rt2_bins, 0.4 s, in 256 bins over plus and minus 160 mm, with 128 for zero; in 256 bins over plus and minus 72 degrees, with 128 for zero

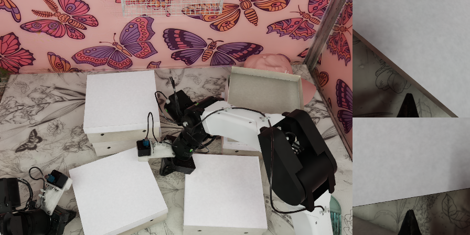R 292 24 57, -20 47 -86, 97 22 -11, 0. L 177 252 43, 47 -46 -75, -47 -85 23, 0. Camera -117 1 803, 62 -1 -78, 0 -100 1

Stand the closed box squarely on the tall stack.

0 127 128 127 128 128 128 255 128 128 128 128 128 128 255
